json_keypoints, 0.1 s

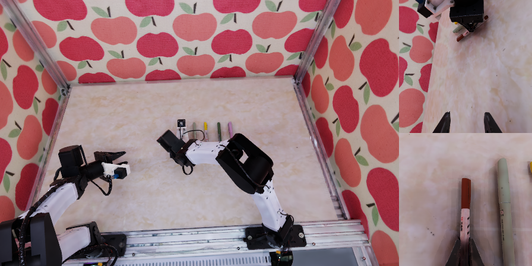R 376 3 18, 67 0 -74, -1 -100 0, 9. L 282 221 100, 59 -67 -46, -64 -4 -76, 36. Camera -137 -44 913, 53 -2 -84, -5 -100 -1
{"right": {"points": [295.1, 3.1, 107.1, 375.7, 17.0, 18.1, 375.5, -12.0, 18.2]}, "left": {"points": [211.8, 301.6, 155.2, 263.9, 220.0, 78.9, 300.1, 222.4, 121.8]}}

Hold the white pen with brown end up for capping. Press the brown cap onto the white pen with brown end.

{"right": {"points": [294.8, 4.4, 102.0, 378.6, 11.4, 15.7, 378.1, -8.6, 16.0]}, "left": {"points": [211.8, 301.6, 155.2, 264.0, 220.1, 79.0, 300.0, 222.4, 121.8]}}
